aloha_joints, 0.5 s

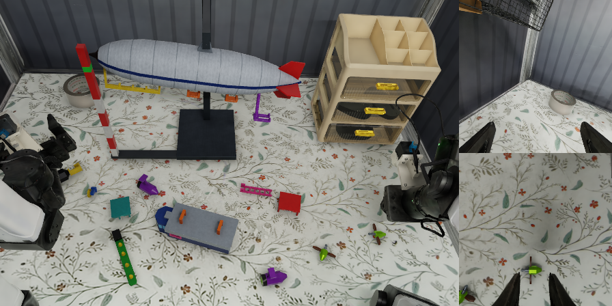R joints -25 57 38 -44 -8 -21, 224 -376 97, 45 -4 -89, -3 -100 3, 27. L joints -3 97 16 84 -29 -10, 376 368 152, 90 44 3, 42 -89 19, 88. Camera -122 2 696, 63 -6 -78, -4 -100 5
[-0.050, 1.701, 0.278, 1.465, -0.500, -0.170, 1.00, -0.431, 0.999, 0.655, -0.770, -0.141, -0.359, 0.31]

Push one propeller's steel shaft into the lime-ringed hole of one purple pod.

[-0.050, 1.701, 0.278, 1.465, -0.500, -0.170, 1.00, -0.460, 0.980, 0.594, -0.902, -0.110, -0.397, 0.31]
